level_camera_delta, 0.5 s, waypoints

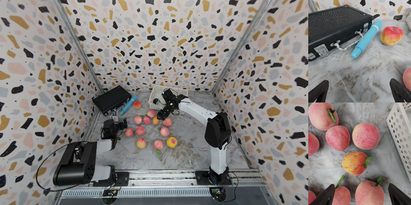R 66 675 447, -38 91 17, 55 7 83, 84. L -255 709 420, -3 42 91, 100 -5 6, 94. Camera 790, 1 77 64, 100 -2 0

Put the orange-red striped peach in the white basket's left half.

R467586498501498503501 L500500500
